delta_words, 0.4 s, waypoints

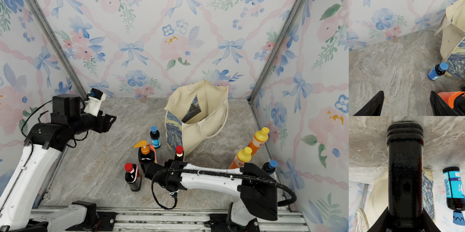R 21 736 331, 15 68 72, -98 2 18, 36. L -272 530 439, 30 59 75, 92 2 -38, 65. Camera 856, 0 77 64, 100 0 0

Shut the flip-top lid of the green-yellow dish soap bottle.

R left 2 down 14 away 9 tipaway 2 close 36 L right 0 tipaway 0 close 1
